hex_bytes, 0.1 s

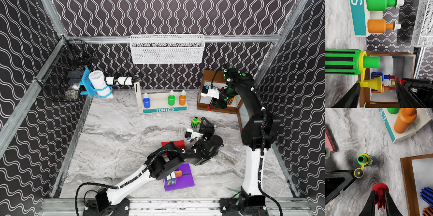R 264 725 591, -42 90 13, 30 0 95, 15. L 222 798 532, -9 1 100, -1 -100 1, 58. Camera 888, -1 78 62, 100 1 0

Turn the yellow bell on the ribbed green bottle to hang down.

800800800800800800FFF7FC7FB7FF8008008005F4
